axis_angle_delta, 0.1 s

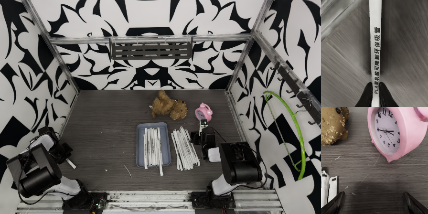R 352 -297 31, 81 -3 -59, -1 -100 3, 84. L 199 459 28, 5 10 -99, 80 -60 -2, 7. Camera -144 -61 894, 63 0 -78, 0 -100 -1

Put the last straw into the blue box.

right position: 0.0 0.0 0.0
left position: 1.1 -3.1 6.7; rotation: 0.23 -0.35 -0.91 7.9; gripper: 0.5
